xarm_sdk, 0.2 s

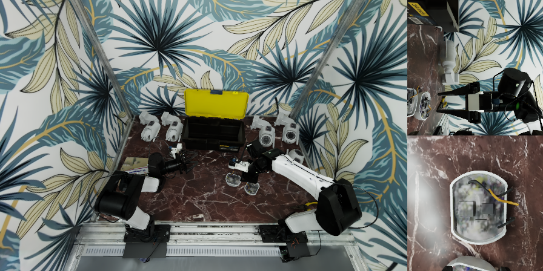R 237 -144 94, 8 30 -95, 94 -33 -2, 33. L 289 95 177, 34 -94 0, 0 0 100, 80. Camera -125 58 884, 62 0 -79, 0 -100 0
right.set_servo_cartesian([237.0, -144.4, 93.7, -178.6, -18.1, 70.2])
right.set_gripper_position(313)
left.set_servo_cartesian([289.0, 94.6, 176.6, 90.1, 0.1, 19.6])
left.set_gripper_position(751)

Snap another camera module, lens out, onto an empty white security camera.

right.set_servo_cartesian([240.1, -140.8, 99.5, -179.7, -19.6, 71.1])
right.set_gripper_position(321)
left.set_servo_cartesian([288.9, 94.6, 176.4, 90.1, 0.2, 19.6])
left.set_gripper_position(757)
